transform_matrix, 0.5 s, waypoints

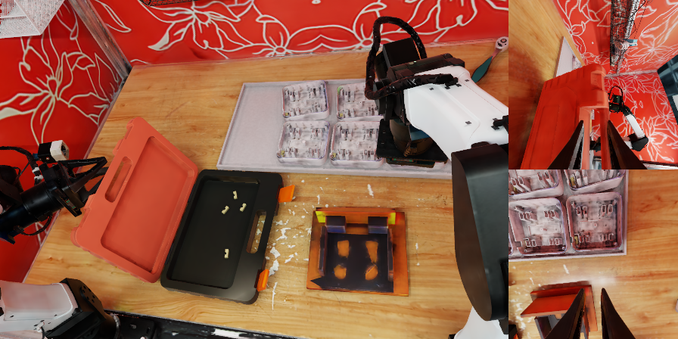R 338 -226 107, 25 -4 -97, -10 -99 1, 24. L 250 309 195, 70 -71 -13, -1 -19 98, 32. Camera -92 -191 705, 53 32 -79, 19 -95 -26
right matrix: 0.962 -0.101 0.254 0.338 -0.094 -0.995 -0.037 -0.226 0.257 0.012 -0.966 0.107; gripper: 0.024
left matrix: 0.717 -0.012 0.697 0.250 0.682 -0.194 -0.705 0.309 0.144 0.981 -0.131 0.195; gripper: 0.032

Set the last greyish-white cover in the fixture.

right matrix: 0.994 -0.053 0.099 0.263 -0.053 -0.999 -0.001 -0.364 0.099 -0.004 -0.995 0.097; gripper: 0.025
left matrix: 0.718 -0.014 0.696 0.250 0.680 -0.200 -0.706 0.309 0.149 0.980 -0.134 0.195
